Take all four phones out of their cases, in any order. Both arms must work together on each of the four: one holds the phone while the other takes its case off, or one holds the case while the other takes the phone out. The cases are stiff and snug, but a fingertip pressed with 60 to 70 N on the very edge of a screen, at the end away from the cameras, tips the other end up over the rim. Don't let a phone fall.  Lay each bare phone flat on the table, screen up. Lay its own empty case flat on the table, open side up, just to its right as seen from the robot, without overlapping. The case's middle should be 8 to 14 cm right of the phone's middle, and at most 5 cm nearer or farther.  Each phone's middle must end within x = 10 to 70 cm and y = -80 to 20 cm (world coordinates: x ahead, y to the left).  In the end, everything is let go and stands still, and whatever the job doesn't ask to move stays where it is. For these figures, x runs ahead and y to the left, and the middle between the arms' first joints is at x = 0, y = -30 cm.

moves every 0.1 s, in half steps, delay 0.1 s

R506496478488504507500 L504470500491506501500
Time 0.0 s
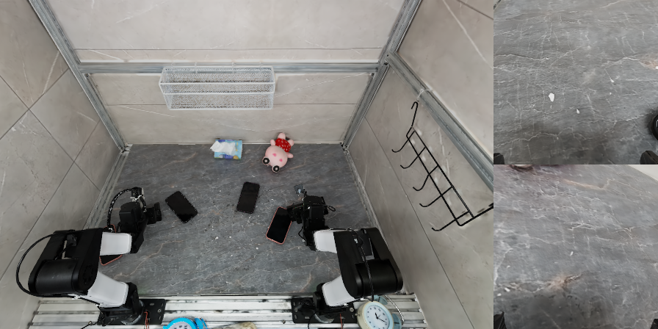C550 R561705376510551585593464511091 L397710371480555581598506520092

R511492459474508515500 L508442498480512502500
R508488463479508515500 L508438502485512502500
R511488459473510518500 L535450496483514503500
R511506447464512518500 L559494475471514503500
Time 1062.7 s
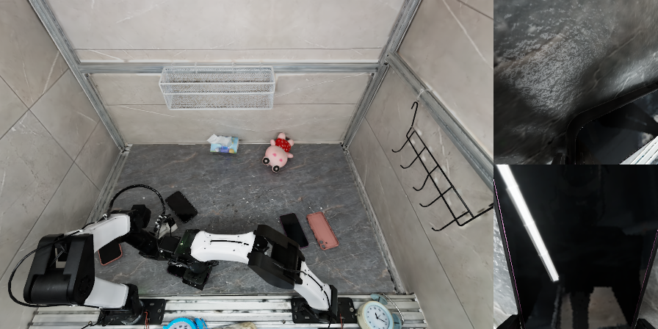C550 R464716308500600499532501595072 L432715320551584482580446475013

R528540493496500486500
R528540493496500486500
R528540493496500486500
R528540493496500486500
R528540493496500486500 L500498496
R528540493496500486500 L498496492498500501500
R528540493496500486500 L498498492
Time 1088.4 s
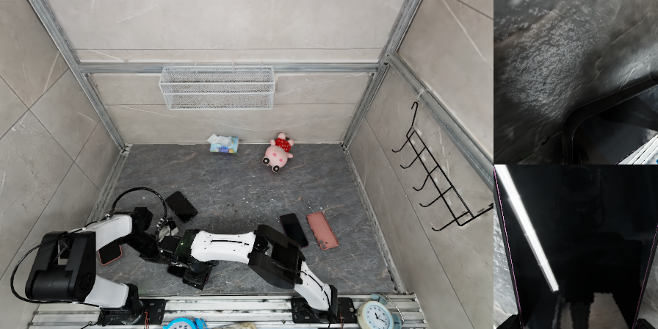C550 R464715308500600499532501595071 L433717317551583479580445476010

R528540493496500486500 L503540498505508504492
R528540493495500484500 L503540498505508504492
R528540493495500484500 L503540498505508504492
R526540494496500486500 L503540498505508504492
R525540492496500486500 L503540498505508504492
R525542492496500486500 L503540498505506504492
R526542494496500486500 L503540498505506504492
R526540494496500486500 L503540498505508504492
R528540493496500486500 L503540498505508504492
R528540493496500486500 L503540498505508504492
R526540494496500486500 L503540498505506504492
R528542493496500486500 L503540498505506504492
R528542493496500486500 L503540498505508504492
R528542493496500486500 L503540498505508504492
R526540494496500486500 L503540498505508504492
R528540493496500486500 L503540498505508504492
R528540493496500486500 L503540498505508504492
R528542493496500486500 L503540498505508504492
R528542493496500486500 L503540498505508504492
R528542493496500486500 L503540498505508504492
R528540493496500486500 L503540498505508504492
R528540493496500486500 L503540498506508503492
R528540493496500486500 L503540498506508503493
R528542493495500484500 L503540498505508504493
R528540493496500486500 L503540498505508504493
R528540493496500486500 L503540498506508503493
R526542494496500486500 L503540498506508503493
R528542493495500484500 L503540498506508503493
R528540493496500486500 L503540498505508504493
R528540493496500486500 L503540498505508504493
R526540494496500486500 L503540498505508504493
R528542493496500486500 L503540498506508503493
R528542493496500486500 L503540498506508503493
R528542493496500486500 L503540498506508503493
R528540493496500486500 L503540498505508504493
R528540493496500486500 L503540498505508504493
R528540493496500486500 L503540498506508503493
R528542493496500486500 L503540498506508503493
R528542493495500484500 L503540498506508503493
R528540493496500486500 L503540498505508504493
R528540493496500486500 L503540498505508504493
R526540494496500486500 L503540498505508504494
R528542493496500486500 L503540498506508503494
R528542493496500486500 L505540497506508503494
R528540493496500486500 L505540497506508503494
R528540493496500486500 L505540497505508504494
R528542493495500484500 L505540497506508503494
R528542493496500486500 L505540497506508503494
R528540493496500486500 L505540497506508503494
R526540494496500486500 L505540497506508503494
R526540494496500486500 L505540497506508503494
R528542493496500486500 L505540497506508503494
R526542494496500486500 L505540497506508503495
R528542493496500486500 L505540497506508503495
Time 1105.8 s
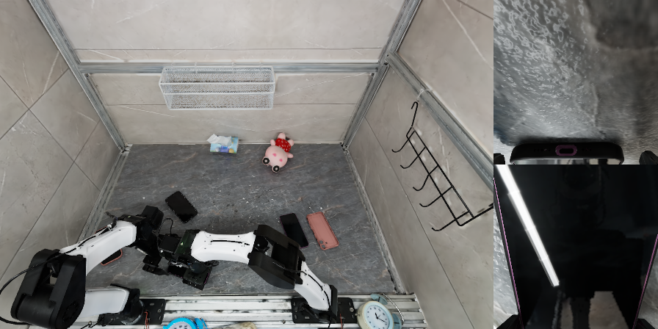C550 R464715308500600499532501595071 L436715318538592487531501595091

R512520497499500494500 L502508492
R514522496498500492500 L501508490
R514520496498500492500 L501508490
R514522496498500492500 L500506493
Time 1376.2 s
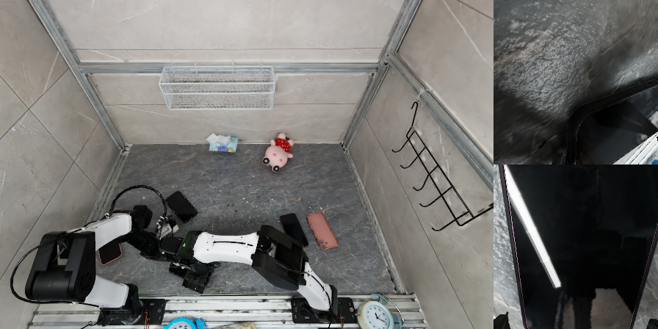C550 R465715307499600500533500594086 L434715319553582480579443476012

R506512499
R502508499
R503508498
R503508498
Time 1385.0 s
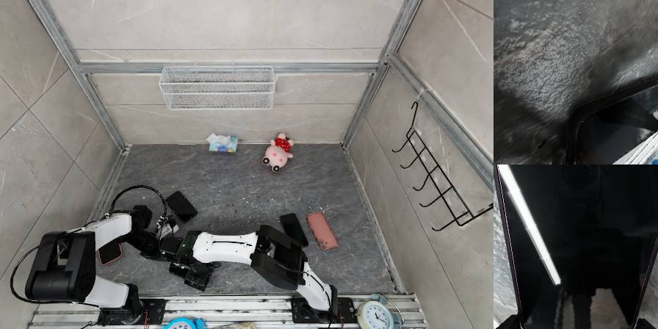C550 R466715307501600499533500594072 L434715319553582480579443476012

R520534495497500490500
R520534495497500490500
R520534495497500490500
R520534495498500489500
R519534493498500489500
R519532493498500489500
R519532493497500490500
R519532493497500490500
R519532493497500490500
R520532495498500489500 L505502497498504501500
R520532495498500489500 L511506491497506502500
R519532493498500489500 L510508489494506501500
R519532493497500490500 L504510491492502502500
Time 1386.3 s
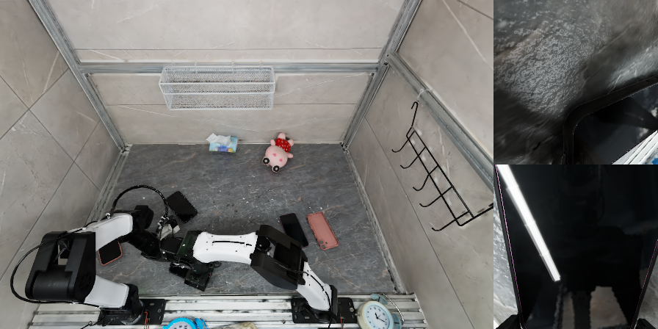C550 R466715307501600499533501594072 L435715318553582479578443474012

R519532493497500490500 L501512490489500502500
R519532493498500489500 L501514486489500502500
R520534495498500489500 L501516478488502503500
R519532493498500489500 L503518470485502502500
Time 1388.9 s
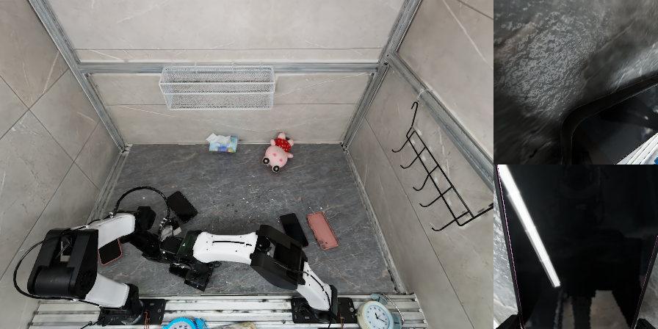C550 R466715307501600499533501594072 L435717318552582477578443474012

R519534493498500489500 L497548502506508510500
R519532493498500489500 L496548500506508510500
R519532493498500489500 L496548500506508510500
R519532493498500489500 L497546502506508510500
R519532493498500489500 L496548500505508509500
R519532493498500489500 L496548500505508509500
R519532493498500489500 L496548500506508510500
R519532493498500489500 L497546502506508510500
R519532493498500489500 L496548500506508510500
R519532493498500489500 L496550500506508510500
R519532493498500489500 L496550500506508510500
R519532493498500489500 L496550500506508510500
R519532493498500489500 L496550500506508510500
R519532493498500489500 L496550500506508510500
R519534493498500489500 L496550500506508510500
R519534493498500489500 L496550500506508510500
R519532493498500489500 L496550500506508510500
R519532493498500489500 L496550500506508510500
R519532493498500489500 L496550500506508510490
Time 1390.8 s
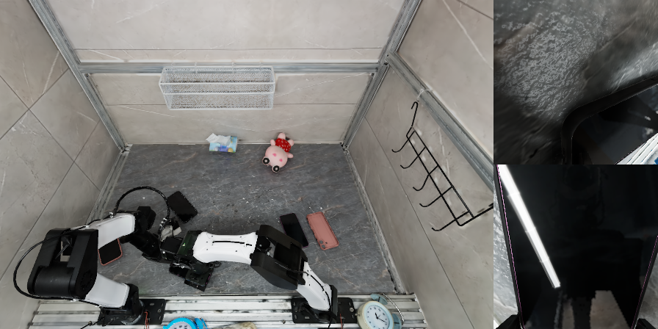C550 R466715307501600499533501594072 L435717318552582477578443474011

R519532493498500489500 L496550500506508510490
R519534493498500489500 L496550500506508510490
R519532493498500489500 L496550500506508510490
R519532493498500489500 L496550500506508510490
R519534493498500489500 L496550500506508510490
R519532493498500489500 L496550500506508510491
R519534493498500489500 L496550500506508510491
R519534493498500489500 L496550500506508510491
R519534493498500489500 L496550500506508510491
R519534493498500489500 L496550500506508510491
R519532493498500489500 L496550500506508510491
R519534493498500489500 L496550500506508510491
R519534493498500489500 L496550500506508510491
R519534493498500489500 L496550500506506510491
R519534493498500489500 L496550500506506510491
R519534493498500489500 L496550500506506510491
R519532493498500489500 L496550500506508510491
R519534493498500489500 L496550500506508510491
R519534493498500489500 L496550500506508510491
R519534493498500489500 L496550500506506510491
R519534493498500489500 L496550500506506510491
R519534493498500489500 L496550500506506510491
R519534493498500489500 L496550500506506510491
R519534493498500489500 L496550500503506510491
R519534493498500489500 L496550500503506510491
R519534493498500489500 L496550500506508510492
R519534493498500489500 L496550500505508509492
R519534493498500489500 L496550500503506510492
R519534493498500489500 L496550500503506510492
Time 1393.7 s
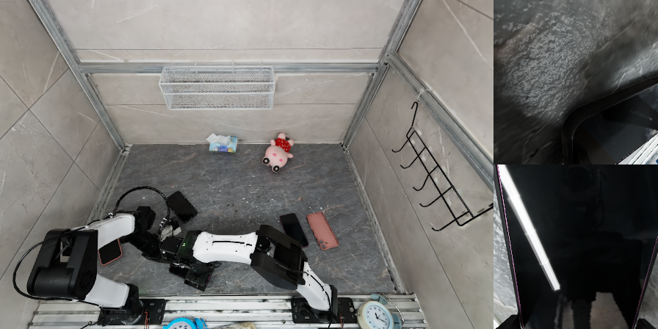C550 R466715307501600499533501594072 L435717318551583477578444473009

R519534493498500489500 L496550500503506510492
R519534493498500489500 L496550500503506510492
R519534493498500489500 L496550500503506510492
R519534493498500489500 L496550500503506510492
R519534493498500489500 L496550500503506510492
R519534493498500489500 L496550500503506510492
R519534493498500489500 L496550500503506510492
R519534493498500489500 L496550500503506510492
R519534493498500489500 L497550499503506510492
R519534493498500489500 L496550500503506510492
R519534493498500489500 L496550500503506510492
R519534493498500489500 L497550499503506510492
R519534493498500489500 L497550499503506510492
R519534493498500489500 L496550500503506510492
R519534493498500489500 L494550501503506510492
R519534493498500489500 L494550501503506510492
R519534493498500489500 L494550501503506510492
R519534493498500489500 L494550501503506510493
R519534493498500489500 L494550501503506510493
R519534493498500489500 L494550501505506509493
R519534493498500489500 L494550501505506509493
R519534493498500489500 L494550501503506510493
R519534493498500489500 L496550500503506510493
R519534493498500489500 L496550500503506510493
R519534493498500489500 L494550501503506510493
R519534493498500489500 L494550501506506510493
R519534493498500489500 L496550500503506510493
R519534493498500489500 L496550500503506510493
R519534493498500489500 L496550500505506509494
R519534493498500489500 L496550500505506509494
R519534493498500489500 L496550500505506509494
R519534493498500489500 L496550500505506509494
R519534493498500489500 L496550500503506510494
R519534493498500489500 L496550500503506510494
R519534493498500489500 L496550500505506509494
R519534493498500489500 L496550500505506509494
R519534493498500489500 L496552500505506509495
R519534493498500489500 L496552500505506509495
R519534493498500489500 L496552500505506509495
R519534493498500489500 L496552500503506510495
R519534493498500489500 L496552500503506510495
R519534493498500489500 L496552500505506509495
R519534493498500489500 L496552500505506509495
R519534493498500489500 L496552500505506509496
R519534493498500489500 L494552501503506510496
R519534493498500489500 L494552501503506510496
R519534493498500489500 L496552500503506510496
R519534493498500489500 L496552500506506510496
R519534493498500489500 L496552500506506510496
R519534493498500489500 L494552501505506509496
R519534493498500489500 L496552500505506509496
R519534493498500489500 L496552500505508509496
R519534493498500489500 L496552500505506509497
R519534493498500489500 L497560499505508513497
R519534493498500489500 L496564500507508517497
R519534493498500489500 L493568500509508520497
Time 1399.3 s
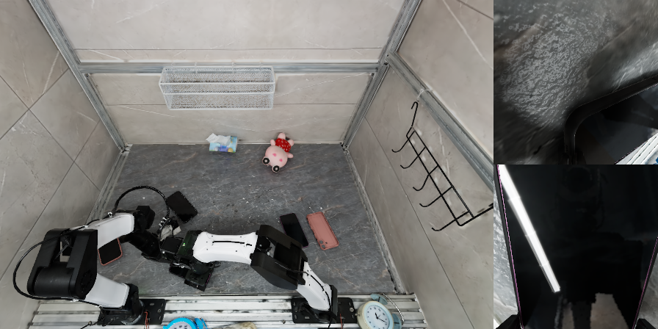C550 R466715307501600499533501594072 L434717318552583477578444473005

R519532493498500489500 L493570500511508523497
R519532493498500489500 L491572501512508525497
R519532493498500489500 L491576501513508527497
R519532493498500489500 L488576500512508528497
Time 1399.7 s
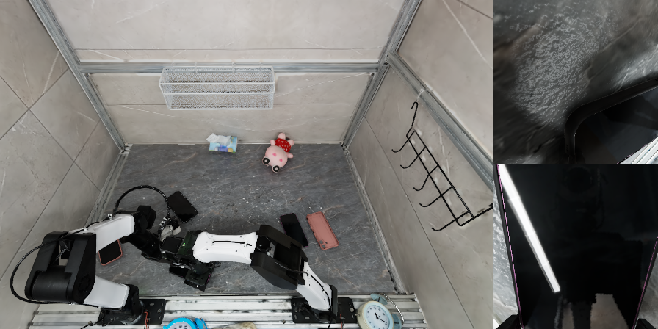C550 R466715307501600499533501594072 L434716318548585479581448472004

R519532493498500489500 L488576500512508528498
R519532493498500489500 L488574500511508526498
R519532493498500489500 L487574501510506522498
R519534493498500489494 L487574501508506518498
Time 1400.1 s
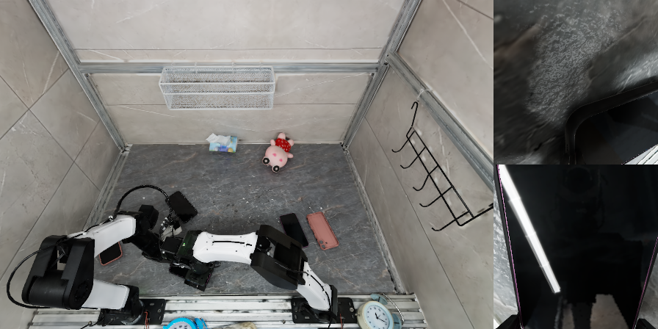C550 R466715307501600499533501594072 L434716318543588480583452471003

R519534493498500489494 L487572501508506518498
R519534493498500489495 L487572501507508517498
R519534493498500489505 L487570501507508517498
R519534493497500490500 L487570501507508517498
R519534493497500490500 L487568501507506517498
R519536493497500490500 L485568502507506517498
R520536495498500489500 L485566502507506517498
R520536495498500489500 L487556501507506517498
R520538495498500489500 L487544501505504516498
R519538493497500490500 L487534501504504514498
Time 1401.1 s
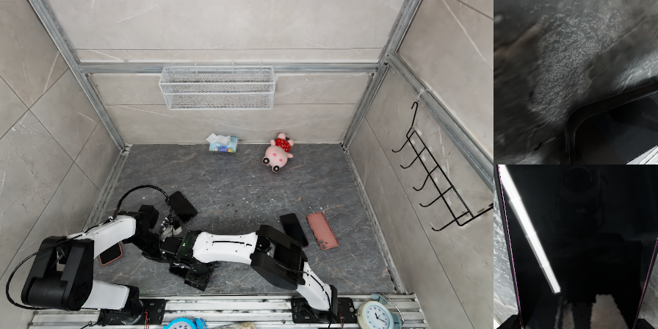C550 R466715307501600499533501594071 L434716318543588480583452471003

R519538493497500490500 L485528502503504512498
R519538493497500490500 L486522499500502512498
R520540495498500489500 L487516494494500510499
R520540495498500489500 L487516494494500510499
R520540495498500489500 L486516496497502511500
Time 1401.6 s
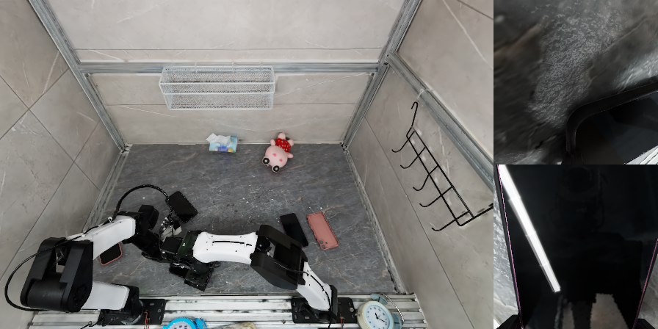C550 R466715307501600499533501594071 L434716318543588481583453471001

R519542493497500490500 L486516496497502511500
R519542493497500490500 L486516496497502511500
R500500500500500500500 L500500500500500500500
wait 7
L500502500500500500514
L500502500500500500512
L500502500500500500509
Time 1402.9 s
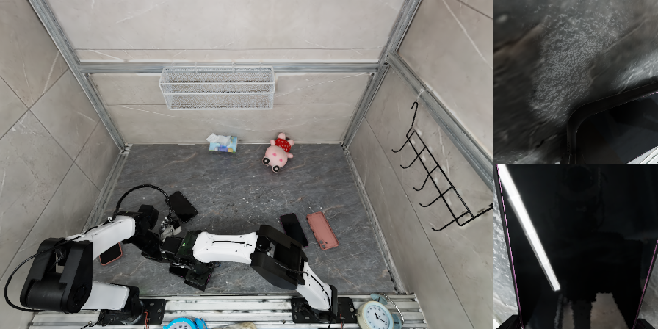C550 R466715307501600499533501594071 L434716318543588481584453471013

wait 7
L497488502502498503500
L492476502502496508500
L478464510505494513500
L463454519506492515500
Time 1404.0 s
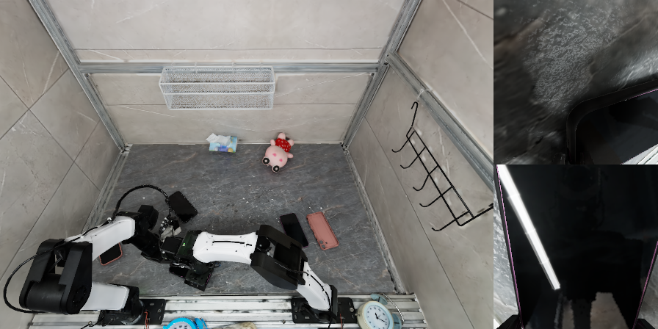C550 R466715307501600499533501594071 L433715317541589481584455471013

L466462522488452519500
L476476514469414523500
L486488504451382524540
L490490503445364525540
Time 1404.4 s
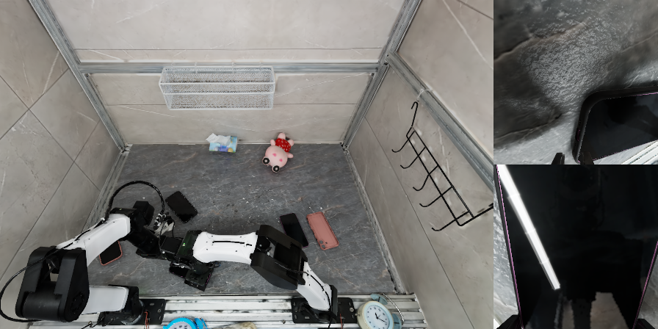C550 R466715307501600499533501594071 L430711319539591483591460493022

L492488507443354526540
L492488507441350525540
L492488507441348525530
L492490507439346526511
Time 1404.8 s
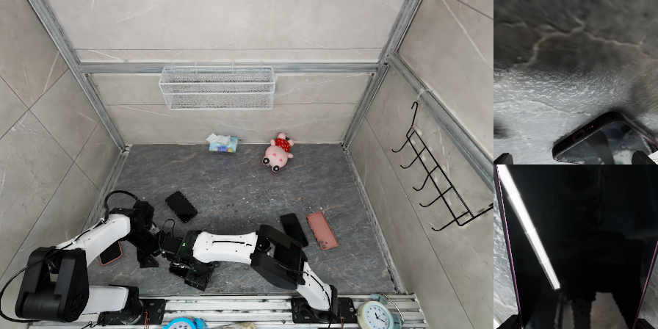C550 R466715307501600499533501594071 L431711319539590483577477559086

L502494503457386521500
L510498501474426515500
L516500500488458512500
L513502499495476507500
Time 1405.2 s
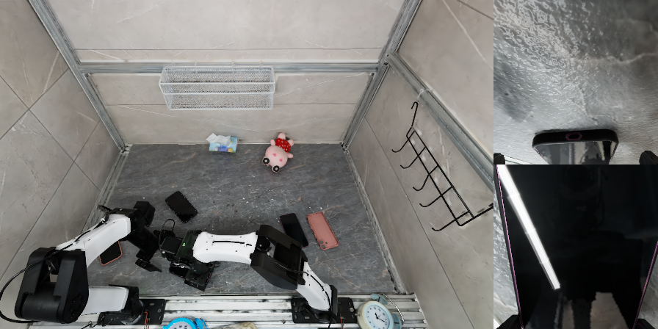C550 R466715307501600499533501594071 L433711319539591484538499592091

L509502499497484506500
L507502500499488505500
L511504498500490504500
L512504497500492504500
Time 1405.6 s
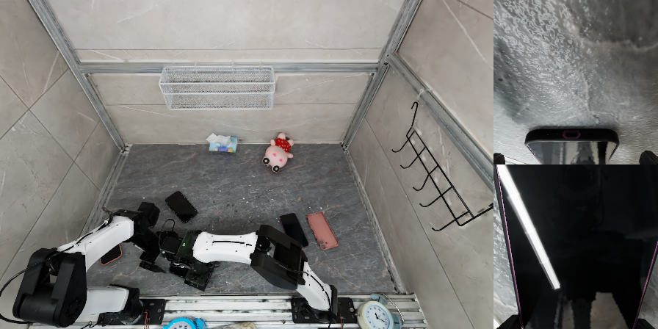C550 R466715307501600499533501594071 L435712318539591484535501594091

L509502499502492503500
L505498504502492503500
L499498505502492503500
L498498504502494503500
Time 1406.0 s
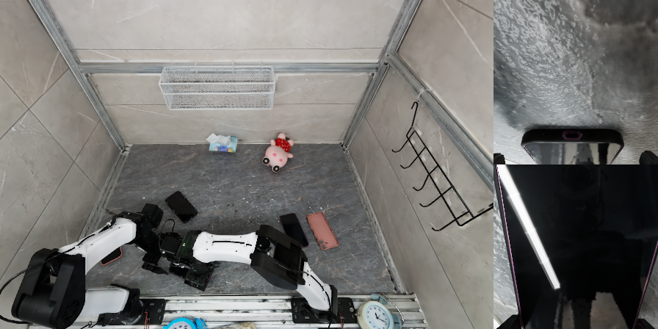C550 R466715307501600499533501594071 L437712318539591485534502594091

L497498502502494503500
L497498502
L497498502
hold
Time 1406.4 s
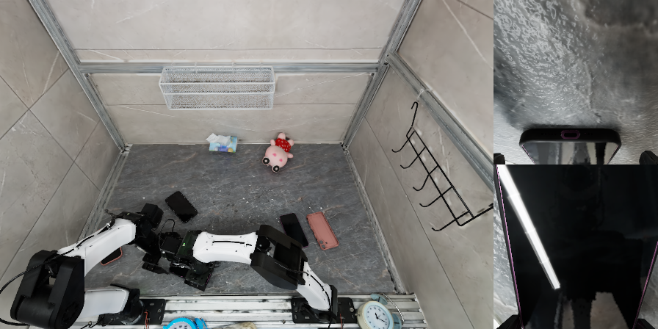C550 R466715307501600499533501594071 L437712318538591486532501595091

hold
hold
hold
hold
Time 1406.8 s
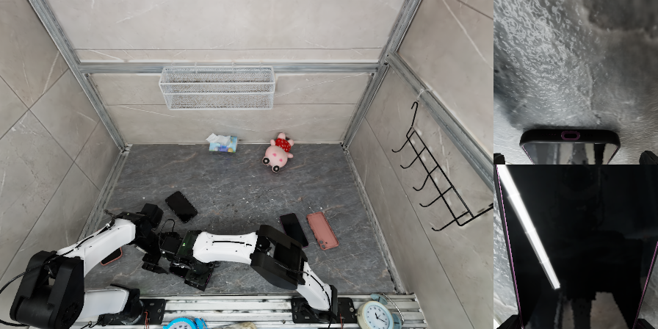C550 R466715307501600499533501594071 L436712318538592487531501595091

L505506497
L509510495
L510514494
L510512497
L508514502
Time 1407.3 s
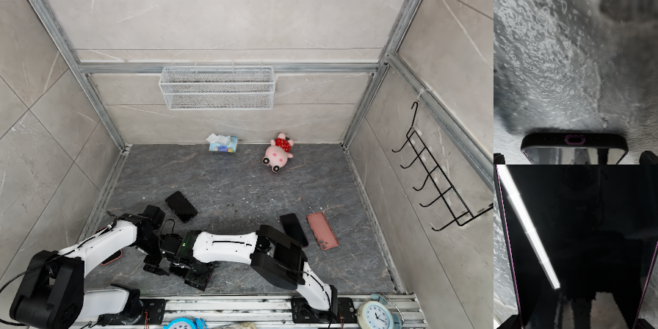C550 R466715307501600499533501594071 L438714317537592486532502595091

L508516502
L506518503
L505514501
L504510502
